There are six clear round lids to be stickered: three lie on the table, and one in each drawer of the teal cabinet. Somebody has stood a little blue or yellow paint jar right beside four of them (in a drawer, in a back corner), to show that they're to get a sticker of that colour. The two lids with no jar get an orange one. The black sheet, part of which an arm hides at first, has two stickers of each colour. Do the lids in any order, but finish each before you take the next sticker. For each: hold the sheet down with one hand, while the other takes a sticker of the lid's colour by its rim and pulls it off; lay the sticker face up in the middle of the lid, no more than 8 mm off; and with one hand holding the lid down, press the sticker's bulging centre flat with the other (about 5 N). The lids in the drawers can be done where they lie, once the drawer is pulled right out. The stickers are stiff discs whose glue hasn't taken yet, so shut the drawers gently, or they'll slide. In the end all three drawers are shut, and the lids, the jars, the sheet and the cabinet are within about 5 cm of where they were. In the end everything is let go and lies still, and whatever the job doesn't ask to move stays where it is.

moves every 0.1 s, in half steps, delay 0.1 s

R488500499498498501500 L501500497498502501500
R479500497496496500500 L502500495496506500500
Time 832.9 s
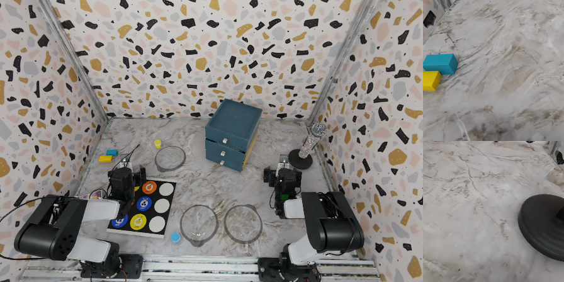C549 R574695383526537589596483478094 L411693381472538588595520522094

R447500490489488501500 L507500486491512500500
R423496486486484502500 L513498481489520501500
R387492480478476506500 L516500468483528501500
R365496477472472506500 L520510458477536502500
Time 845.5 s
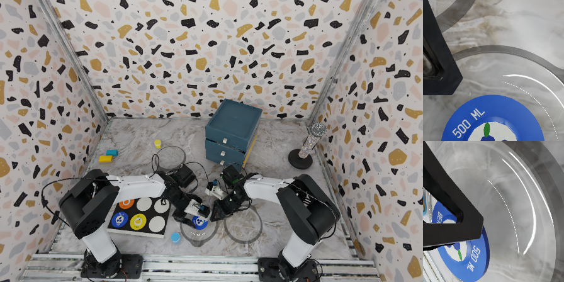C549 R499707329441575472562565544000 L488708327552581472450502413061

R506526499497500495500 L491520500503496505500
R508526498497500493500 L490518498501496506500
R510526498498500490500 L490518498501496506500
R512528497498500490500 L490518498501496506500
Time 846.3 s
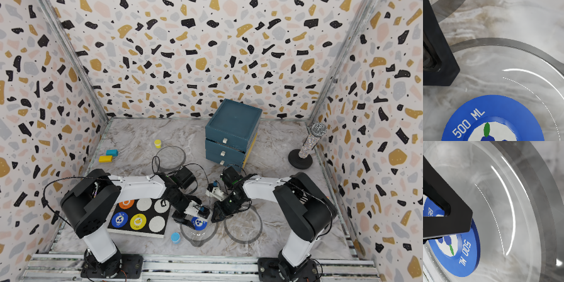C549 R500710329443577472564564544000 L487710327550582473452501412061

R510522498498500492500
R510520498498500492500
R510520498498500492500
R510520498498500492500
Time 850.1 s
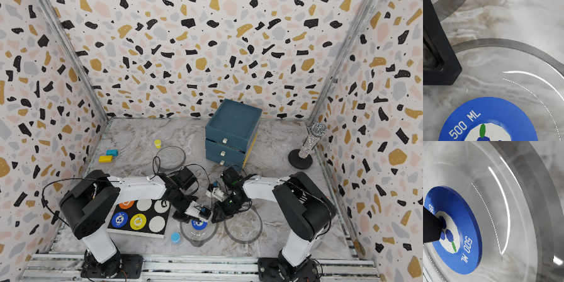C549 R500710329442576471563564543000 L488710327549583475452501412000

R509516500500502491500 L496518497
R509516500500502491500 L496518497
R511516499500502491500 L496518497
R511516499500502491500 L496518497
R511516499500502491500 L496518497
R509516500500502491500 L496518497
R509516500500502491500 L496518497
R509516500500502491500 L496518497
R511516499500502491500 L505500502499500498500
R511516499500502491500 L513484505503502492500
R499502503500500500500 L519470509503502488500
R487488506502500508500 L527456510505502482500
R483470510505500511500 L522450509505500482500
R479452516510500513500 L517444512505496482500
R472434524511502510500 L498420514505486482500
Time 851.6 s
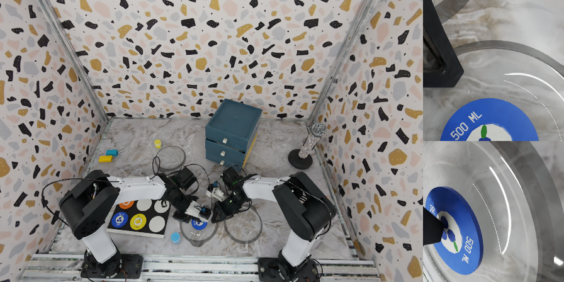C549 R500710329442576471563565543000 L488708327551583476453503412000

R464414532513504509500 L478402515503478483500
R445406548515506504500 L435400526502464486500
R432412552513508500500 L401412538499454489500
R414428558513512494500 L366438550497446495500
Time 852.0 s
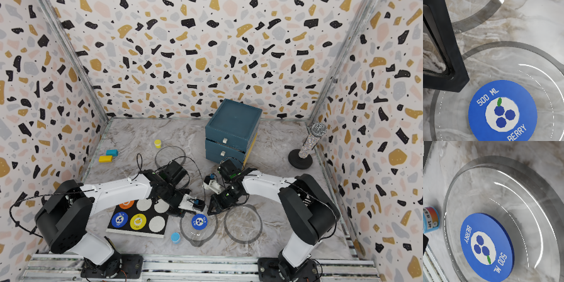C549 R494701335440576477562563547000 L482697331558581487465510407000

R405448562511516490500 L351458555495442498500
R399470563509518487500 L345472560495442498540
R397480564508518485500 L345480560495446498540
R395484567511520486500 L347486561496450497540
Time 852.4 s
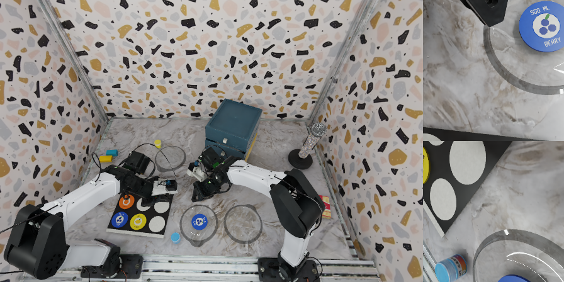C549 R476694346443581486567556550000 L453692345557582510508507401039

R394486570516520486500 L352486561498452496540
R400488569516520486500 L361486565502454495539
R404490567516520488500 L364482573504456494520
R419500562516518488500 L382490569506460495500
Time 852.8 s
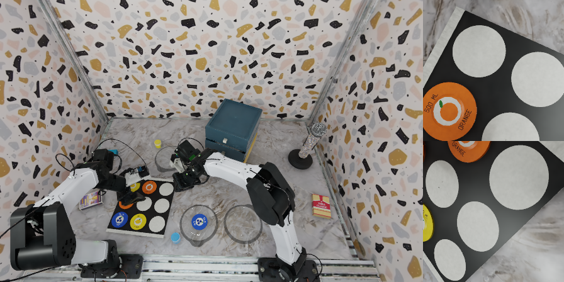C549 R459693357448585496573547550000 L426694355550583524540502408085

R431510555515518489500 L396498565507464497500
R449522542513514490500 L423508552508472498500
R461528534509514491500 L437514549511476499500
R473522522508510494500 L454508544512482501500
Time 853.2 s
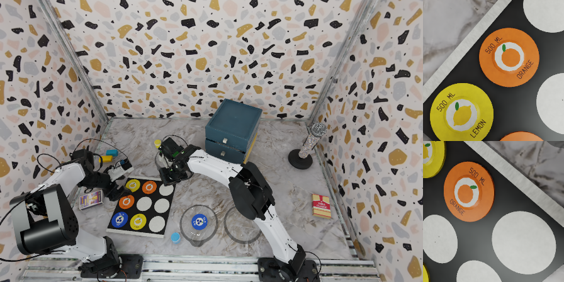C549 R450699364454589505578538549000 L412698361546583530556499417085

R477510517507508497500 L466506536510486502500
R481496511505506502500 L481498526509492500500
R482484509504506505500 L489494519508494498500
R484482508503506505500 L493490514506496499500
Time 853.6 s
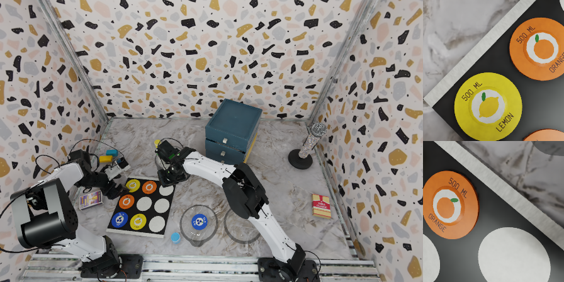C549 R449702365457590506580535548000 L409700364544583534560501420085

R483480506503504507500 L494490511505498497500
R483482506503504507500 L496490511
R483482506503504507500 L496490511
R483482506503502507500 L496490511
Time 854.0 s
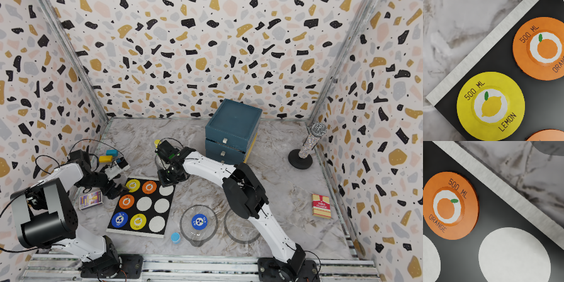C549 R449702365457590507581535547000 L408700364543583534561501421085

R485484505503502505500 L498490510
R490488502 L500490509
R496496502 L502490508
L502490508
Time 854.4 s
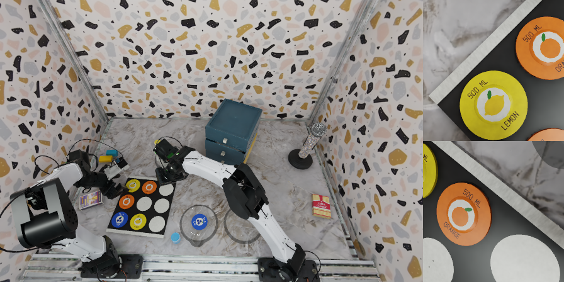C549 R447700366454589508580537547000 L408700365544583535561501421085

R502504499 L500494504
R502504499
R502504499
R502504499
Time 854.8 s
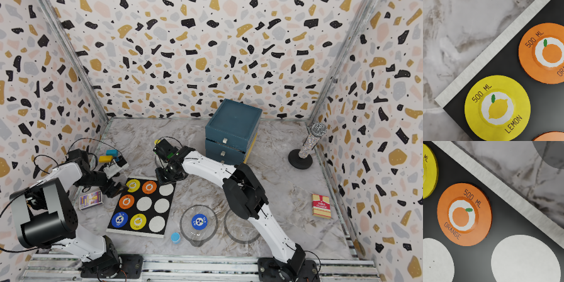C549 R446700366454589509580537547000 L408699366544582536561502421085

R502504499
R502504499
R502504499
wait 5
R502512499 L505510502
R502520499 L509518505
R504532500 L518532509498500501500
R504540500501500497500 L525544510496498502500
R505542502 L530552508494498501500
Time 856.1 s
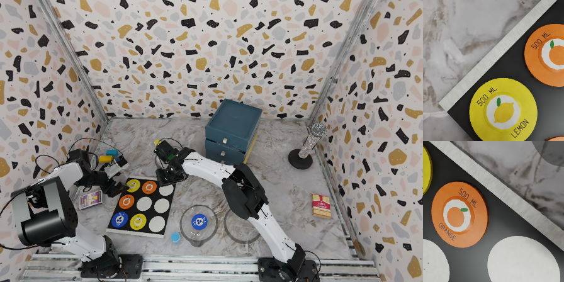C549 R447703366455589508581536547000 L409702367545582537560503420085

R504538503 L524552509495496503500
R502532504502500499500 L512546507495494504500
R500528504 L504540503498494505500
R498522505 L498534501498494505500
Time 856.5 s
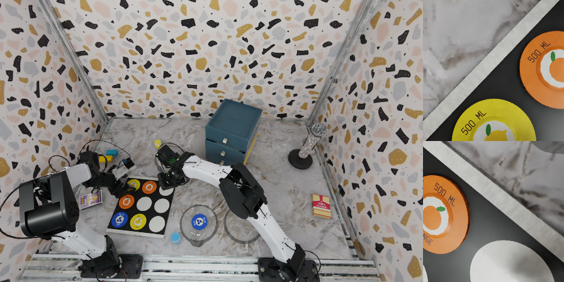C549 R448708366456590508581535547000 L413707369546582535560501420085

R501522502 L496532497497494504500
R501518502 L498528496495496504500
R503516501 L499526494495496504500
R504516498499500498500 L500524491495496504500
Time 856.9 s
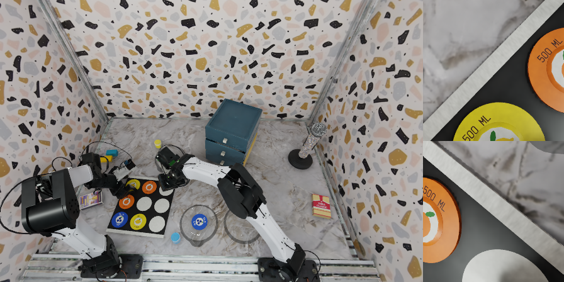C549 R447711366456589509581535547000 L413710370545581537561502420085

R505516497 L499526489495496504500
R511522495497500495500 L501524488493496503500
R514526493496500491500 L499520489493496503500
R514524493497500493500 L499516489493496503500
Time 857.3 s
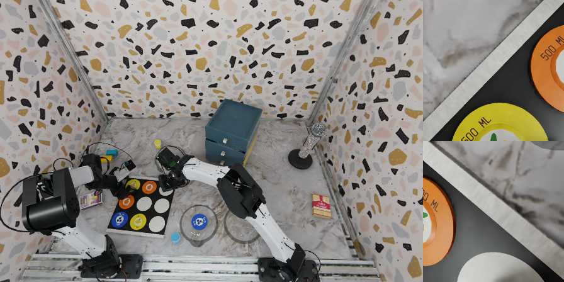C549 R447712366456590509581535547000 L413712370545581537561502421085

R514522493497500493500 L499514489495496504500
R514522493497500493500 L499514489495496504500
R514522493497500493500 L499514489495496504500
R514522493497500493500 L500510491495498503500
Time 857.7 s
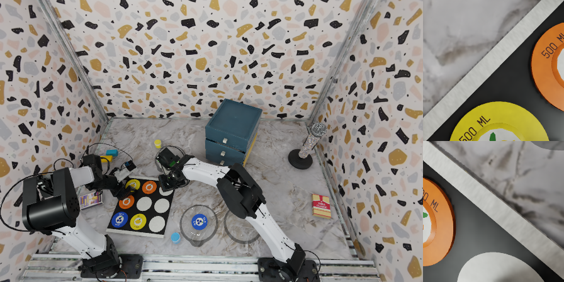C549 R447712366456590509581535547000 L413712369544582537561502421085

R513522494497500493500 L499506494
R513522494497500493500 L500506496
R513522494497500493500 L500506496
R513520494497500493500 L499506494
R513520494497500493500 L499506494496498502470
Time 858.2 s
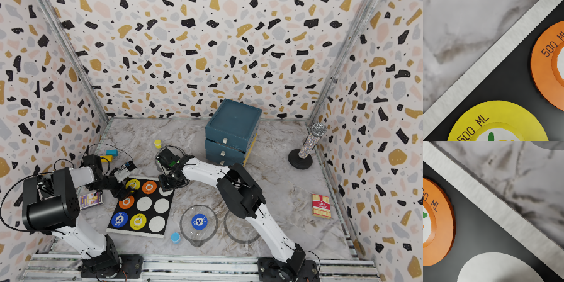C549 R447712366456590509581535547000 L413713369544582537562502421085

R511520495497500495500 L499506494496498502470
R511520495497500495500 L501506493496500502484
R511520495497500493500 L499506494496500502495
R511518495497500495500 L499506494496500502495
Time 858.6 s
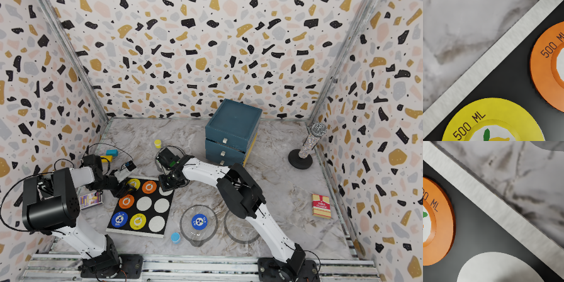C549 R447712366456589509581535547000 L413713369544582537562502421061

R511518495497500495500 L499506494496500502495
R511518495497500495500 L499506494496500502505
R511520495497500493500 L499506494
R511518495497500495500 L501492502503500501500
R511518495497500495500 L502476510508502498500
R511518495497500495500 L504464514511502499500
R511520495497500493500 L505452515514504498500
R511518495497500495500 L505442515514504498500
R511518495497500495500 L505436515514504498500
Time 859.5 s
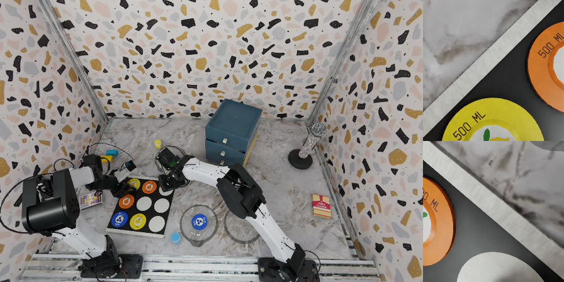C549 R447712366456589509581535547000 L413711369543582537562503421061

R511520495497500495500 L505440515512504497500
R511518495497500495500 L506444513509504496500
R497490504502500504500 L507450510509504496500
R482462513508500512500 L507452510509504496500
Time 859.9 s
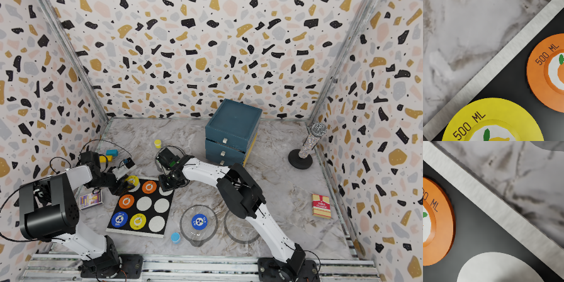C549 R447712366456589509581535547000 L413706369543582539562505421061

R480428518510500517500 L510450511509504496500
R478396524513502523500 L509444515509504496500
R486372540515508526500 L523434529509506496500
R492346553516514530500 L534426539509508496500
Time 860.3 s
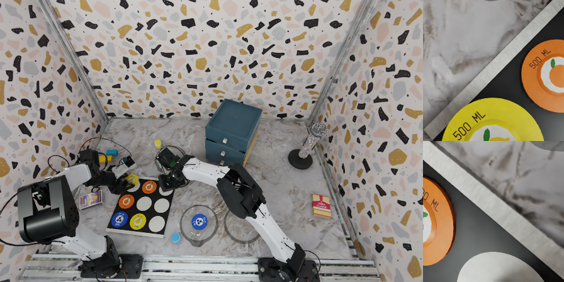C549 R447712366456589509581535547000 L413703370543582538561504421061

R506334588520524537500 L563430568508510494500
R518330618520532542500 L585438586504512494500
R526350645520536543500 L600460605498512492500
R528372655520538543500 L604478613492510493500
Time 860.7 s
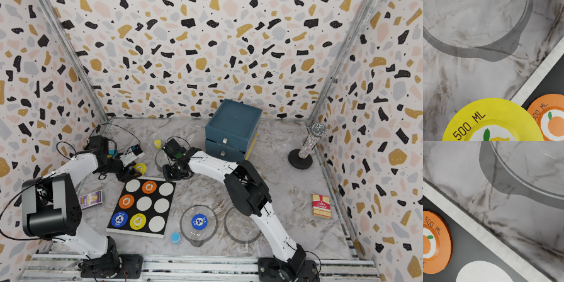C549 R454703379452586518584540536000 L427693382548580536553506415061

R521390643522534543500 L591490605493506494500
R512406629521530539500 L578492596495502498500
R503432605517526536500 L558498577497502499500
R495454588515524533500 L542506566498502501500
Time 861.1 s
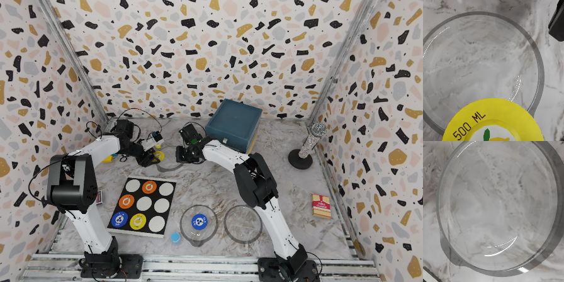C549 R462698399448579533585548521000 L442695398550581530548503413061

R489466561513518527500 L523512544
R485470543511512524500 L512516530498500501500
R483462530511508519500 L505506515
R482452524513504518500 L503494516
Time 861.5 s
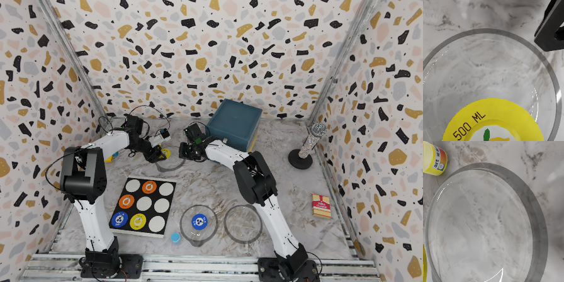C549 R463702404447576536584552515000 L444699401549582528548500412061

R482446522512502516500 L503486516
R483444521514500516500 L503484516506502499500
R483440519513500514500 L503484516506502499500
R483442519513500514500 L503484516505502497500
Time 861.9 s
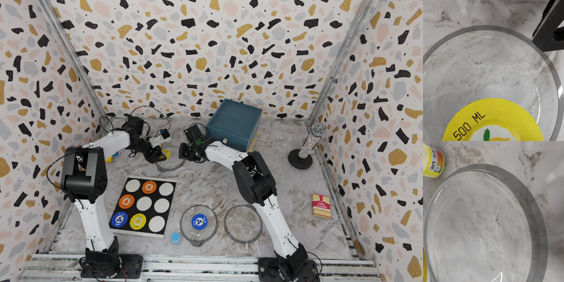C549 R463702404446575537584553514000 L444699402549583528549500413061

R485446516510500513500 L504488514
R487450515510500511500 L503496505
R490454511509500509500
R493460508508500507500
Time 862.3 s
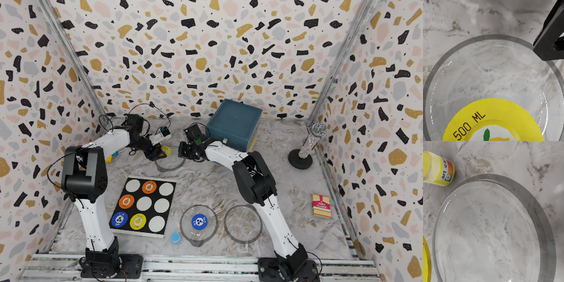C549 R461701406444573539582555515000 L445697404549582529549502413061

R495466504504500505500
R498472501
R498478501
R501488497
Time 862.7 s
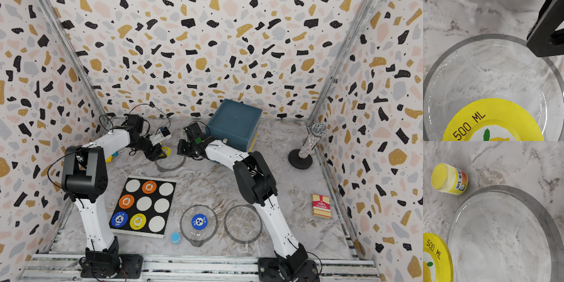C549 R460696407442570542581557517000 L445698404549582529548502413061

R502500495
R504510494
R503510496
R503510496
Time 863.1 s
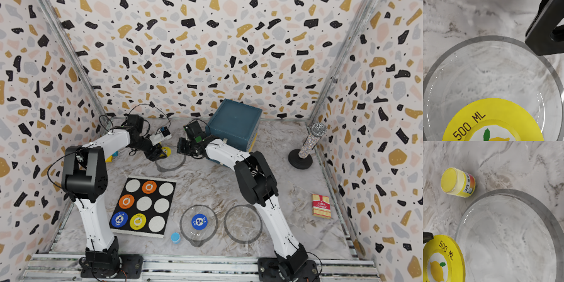C549 R460695407442570542580557517000 L445697403550582529548501412061

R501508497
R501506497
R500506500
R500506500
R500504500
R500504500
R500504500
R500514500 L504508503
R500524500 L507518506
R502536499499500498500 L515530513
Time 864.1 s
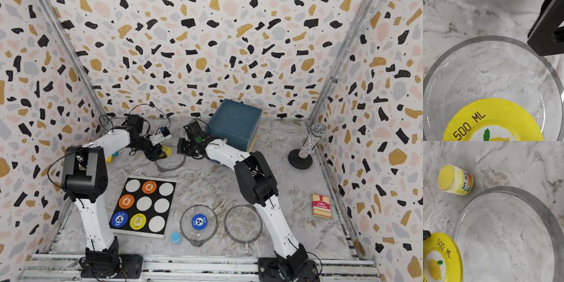C549 R461695407442570541581557516000 L445698403550582529548501412061

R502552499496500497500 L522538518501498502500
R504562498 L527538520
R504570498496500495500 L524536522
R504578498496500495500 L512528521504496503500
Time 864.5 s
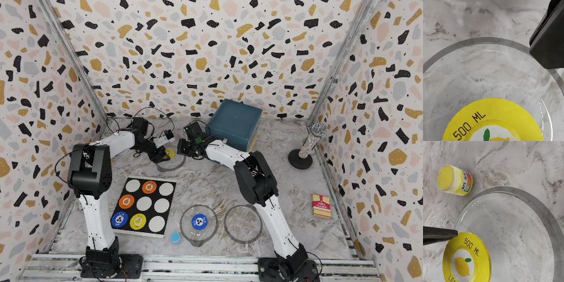C549 R461696407442570542580557517000 L449705405551582526546500411061

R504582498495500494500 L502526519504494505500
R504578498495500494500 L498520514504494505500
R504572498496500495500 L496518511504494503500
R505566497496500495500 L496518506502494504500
